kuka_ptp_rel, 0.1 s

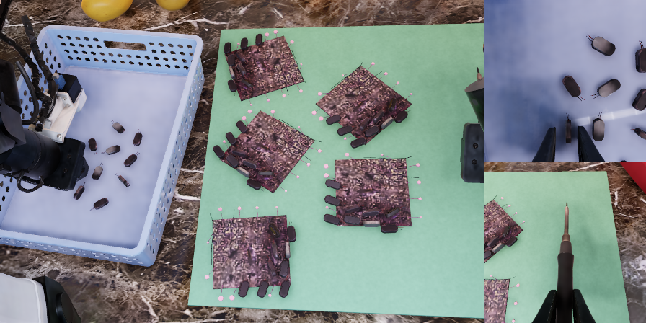R joints 33 67 29 -16 23 27, 268 -200 84, 66 -1 -75, -2 -100 0, 15. L joints 17 83 33 -23 9 29, 259 358 20, 33 -7 -94, -22 -98 0, 23. Camera -121 -3 736, 48 14 -87, 7 -99 -12

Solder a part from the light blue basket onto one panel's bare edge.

R: GRIP(0.0)
L: GRIP(22.4)
